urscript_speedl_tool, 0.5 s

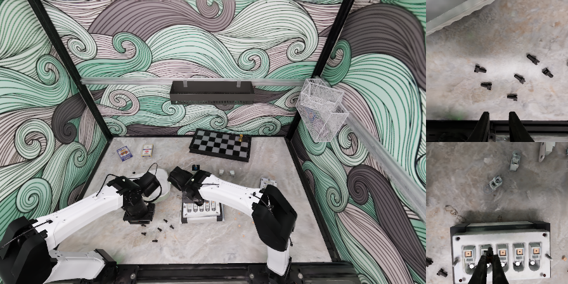R -62 735 393, -3 91 41, 100 1 3, 7. L -261 757 292, -1 100 -1, 100 1 0, 22. Camera 854, 1 72 69, 100 -1 0

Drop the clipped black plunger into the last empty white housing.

speedl(in_tool([0.000, 0.000, -0.001, 0.00, 0.00, 0.00]), a=5) # right
rq_move(255) # right
speedl(in_tool([0.000, 0.000, 0.000, 0.00, 0.00, 0.00]), a=5) # left
rq_move(193) # left
